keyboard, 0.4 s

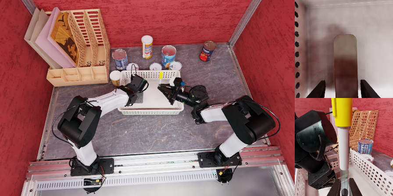R 61 686 411, -88 1 47, 47 -1 88, 10. L -79 820 429, -1 88 47, 100 2 -3, 50. Camera 853, -1 89 46, 100 1 0

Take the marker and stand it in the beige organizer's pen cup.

R> x9 L> d16 r58 s10 i1 e16 l4 x10
